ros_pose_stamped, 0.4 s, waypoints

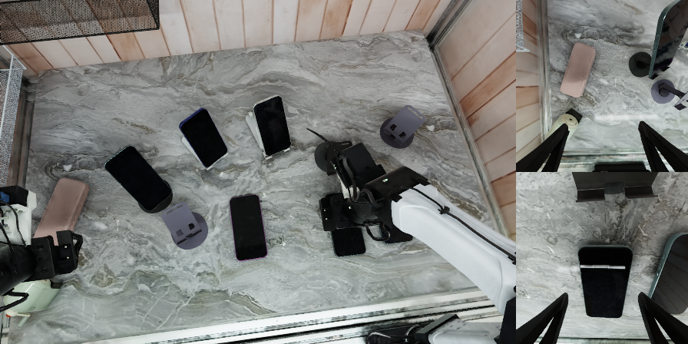R 274 -210 42, 6 2 -100, -1 -100 -2, 93. L 271 363 173, 41 0 -91, 0 -100 0, 93. Camera 151 2 771, 33 -4 -94, -13 -99 -1
right_pose: {position: {x: 0.2737, y: -0.2098, z: 0.0418}, orientation: {x: -1.000, y: 0.006, z: -0.029, w: 0.008}}
right_gripper: {position: 0.0929}
left_pose: {position: {x: 0.2714, y: 0.3628, z: 0.1730}, orientation: {x: -0.977, y: 0.002, z: -0.211, w: 0.001}}
left_gripper: {position: 0.0932}

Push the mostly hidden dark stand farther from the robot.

right_pose: {position: {x: 0.3401, y: -0.2090, z: 0.1191}, orientation: {x: -0.951, y: 0.000, z: -0.308, w: 0.032}}
right_gripper: {position: 0.0934}
left_pose: {position: {x: 0.2718, y: 0.3624, z: 0.1731}, orientation: {x: -0.977, y: 0.002, z: -0.212, w: 0.002}}
left_gripper: {position: 0.0933}
